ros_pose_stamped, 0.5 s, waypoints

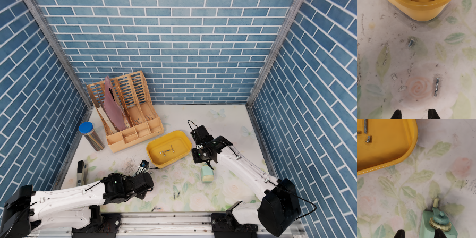R 263 -164 150, 36 8 -93, 24 -97 1, 30. L 148 112 92, 47 -15 -87, -37 -93 -4, 22. Camera -122 -51 901, 63 -1 -77, -1 -100 1
right_pose: {position: {x: 0.2634, y: -0.1638, z: 0.1497}, orientation: {x: -0.975, y: -0.119, z: -0.187, w: 0.018}}
right_gripper: {position: 0.0299}
left_pose: {position: {x: 0.1485, y: 0.1120, z: 0.0920}, orientation: {x: 0.949, y: -0.189, z: 0.252, w: 0.028}}
left_gripper: {position: 0.0225}

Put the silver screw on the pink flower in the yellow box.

right_pose: {position: {x: 0.2172, y: -0.2177, z: 0.1589}, orientation: {x: -0.972, y: -0.131, z: -0.194, w: 0.020}}
right_gripper: {position: 0.0296}
left_pose: {position: {x: 0.1382, y: 0.0870, z: 0.0591}, orientation: {x: 0.959, y: -0.230, z: 0.162, w: 0.033}}
left_gripper: {position: 0.0220}
